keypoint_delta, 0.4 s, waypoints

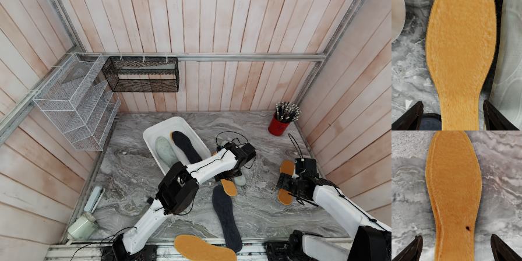R 425 763 303, 19 91 38, 90 -1 -44, 85. L 133 769 359, -7 98 19, 97 2 25, 75. Camera 801, 0 77 63, 100 0 0

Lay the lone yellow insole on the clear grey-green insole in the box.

R499528504500497510507498503 L501521501506499502498501500
